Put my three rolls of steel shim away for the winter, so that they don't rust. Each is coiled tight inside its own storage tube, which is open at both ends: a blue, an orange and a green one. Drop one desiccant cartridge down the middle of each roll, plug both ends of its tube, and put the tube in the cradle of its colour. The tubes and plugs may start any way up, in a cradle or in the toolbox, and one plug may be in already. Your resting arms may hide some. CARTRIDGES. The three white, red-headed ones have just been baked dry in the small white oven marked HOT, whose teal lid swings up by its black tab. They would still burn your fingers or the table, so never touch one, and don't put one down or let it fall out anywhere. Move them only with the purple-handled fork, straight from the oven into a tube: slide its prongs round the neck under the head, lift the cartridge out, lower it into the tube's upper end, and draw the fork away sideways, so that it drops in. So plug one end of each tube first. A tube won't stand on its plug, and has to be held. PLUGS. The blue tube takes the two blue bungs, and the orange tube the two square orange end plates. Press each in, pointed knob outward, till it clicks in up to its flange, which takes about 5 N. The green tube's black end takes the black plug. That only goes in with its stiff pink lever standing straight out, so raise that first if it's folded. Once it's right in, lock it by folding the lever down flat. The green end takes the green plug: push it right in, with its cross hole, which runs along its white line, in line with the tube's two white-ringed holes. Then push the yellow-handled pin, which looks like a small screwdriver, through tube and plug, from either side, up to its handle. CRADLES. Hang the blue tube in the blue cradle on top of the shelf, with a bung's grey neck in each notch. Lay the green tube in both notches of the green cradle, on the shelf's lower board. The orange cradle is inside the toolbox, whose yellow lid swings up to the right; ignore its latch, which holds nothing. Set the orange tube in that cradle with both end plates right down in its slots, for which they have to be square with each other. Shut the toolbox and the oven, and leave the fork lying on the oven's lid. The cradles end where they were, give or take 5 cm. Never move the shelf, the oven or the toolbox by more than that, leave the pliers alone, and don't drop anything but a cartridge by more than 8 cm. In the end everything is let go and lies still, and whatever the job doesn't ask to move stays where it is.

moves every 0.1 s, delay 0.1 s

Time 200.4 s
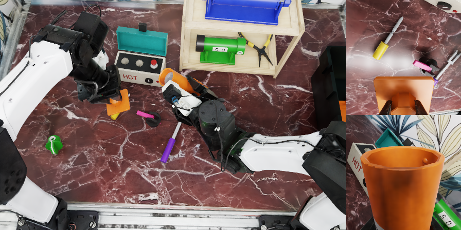C567 R507673345460523589568443546046 L467676335529596501594472519026

L535451505501488484490
L534449506501488483490
L532448507501488483490
L529451506500489484490
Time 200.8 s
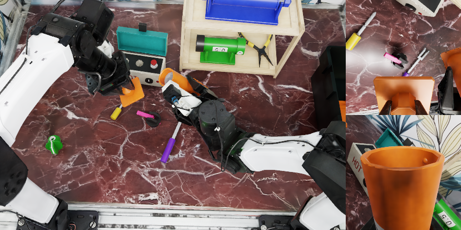C567 R507673345460523589568443546046 L476665337541591504586460531026

L526455505499491486490
L522462503499493488490
L519469503499495490490
L514479501499497493490
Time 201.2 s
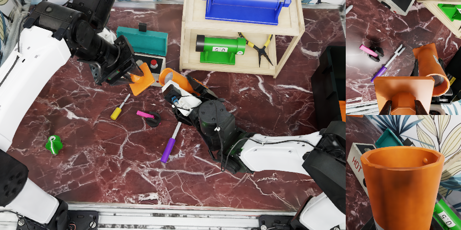C567 R507673345460523589568443546046 L482655338550586508578451540026

L515483502499498494490
L515485502500498494490
L516484504500499494490
L516484504501499494490
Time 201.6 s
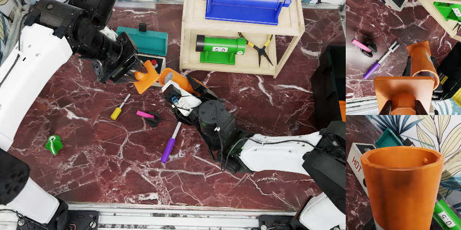C567 R507673345460523589568443546046 L484653338553585507574450544026

L517483506502499494490
L516484505502499494490
L516483506503499493490
L514484507504500494490
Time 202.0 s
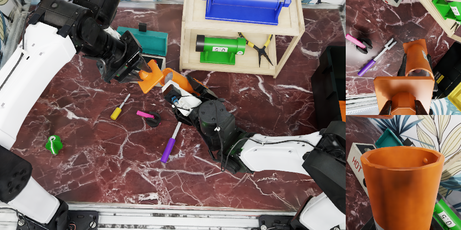C567 R507673345460523589568443546046 L487652338554584506572450548026

L511485506504500495490
L510485506504501496490
L509485505505501496490
L509486505505502496490
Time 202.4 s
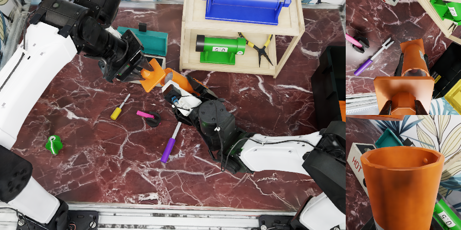C567 R507673345460523589568443546046 L488651339555583507571449549026

L509486504505502496490
L507487504504502496490
L505491503503501497490
L502496501
